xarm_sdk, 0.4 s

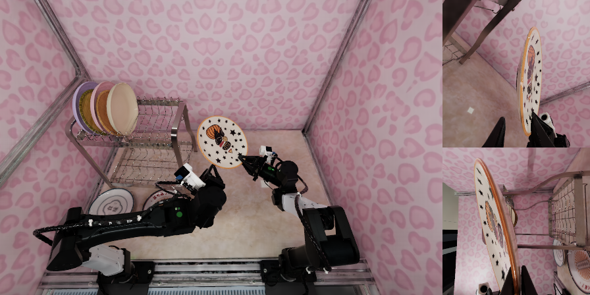R 347 -138 261, 52 85 9, 0 10 -99, 6. L 258 -21 315, 98 -7 -16, 8 -62 78, 30. Camera -122 -60 890, 64 0 -77, -1 -100 -1
right.set_servo_cartesian([346.8, -137.6, 260.7, -84.8, 3.0, -31.3])
right.set_gripper_position(52)
left.set_servo_cartesian([258.5, -20.6, 315.2, 101.5, -37.4, 79.0])
left.set_gripper_position(267)

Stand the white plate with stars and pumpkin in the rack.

right.set_servo_cartesian([345.2, -137.3, 264.1, -84.1, 1.9, -31.1])
right.set_gripper_position(0)
left.set_servo_cartesian([252.4, -30.2, 315.2, 100.9, -34.7, 77.3])
left.set_gripper_position(273)
